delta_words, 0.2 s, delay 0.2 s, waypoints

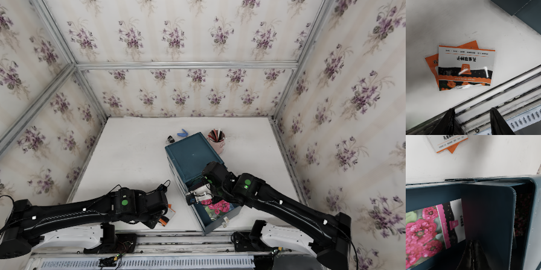R 13 677 308, -43 80 42, -34 -58 74, 0. L -195 767 222, 11 97 20, 88 0 -48, 38. Camera 866, 0 76 65, 100 0 0

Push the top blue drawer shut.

R left 13 up 7 away 17 tipaway 2 ccw 1 tipleft 2 L left 2 down 9 away 1 tipaway 1 ccw 6 open 1
